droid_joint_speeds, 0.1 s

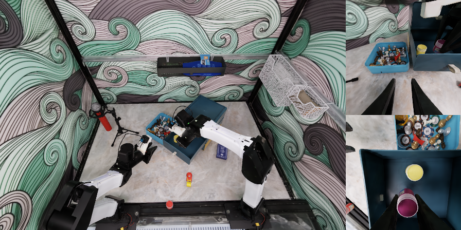R joints 42 107 90 -55 -2 -7, 310 -11 132, 22 24 -95, 76 -65 1, 34. L joints -16 70 14 34 22 8, 299 148 118, 72 -60 -34, -64 -77 0, 32. Camera -130 38 871, 65 0 -76, -2 -100 -1

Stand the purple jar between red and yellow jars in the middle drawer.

[0.00, -0.02, -0.03, 0.01, 0.00, 0.00, 1.00, 0.00, 0.00, 0.00, 0.00, 0.00, 0.00, 0.66]
